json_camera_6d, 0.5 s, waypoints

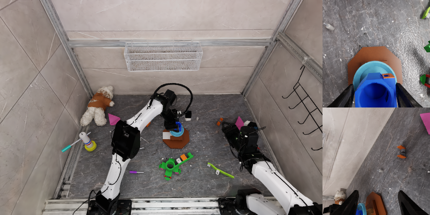R 345 107 849, -7 -42 90, 53 75 39, 60. L 90 105 919, 49 59 64, -8 76 -65, 62. Camera 897, 0 -64 -77
{"right": {"position": [0.345, 0.107, 0.849], "rotation": [0.848, -0.502, -0.172, 0.526, 0.754, 0.393], "gripper": 0.060}, "left": {"position": [0.090, 0.105, 0.919], "rotation": [0.867, -0.268, -0.419, -0.079, 0.759, -0.647], "gripper": 0.062}}

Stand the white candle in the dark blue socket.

{"right": {"position": [0.345, 0.107, 0.849], "rotation": [0.847, -0.503, -0.172, 0.527, 0.753, 0.394], "gripper": 0.061}, "left": {"position": [0.036, 0.084, 0.885], "rotation": [0.888, -0.420, -0.187, 0.185, 0.698, -0.692], "gripper": 0.063}}
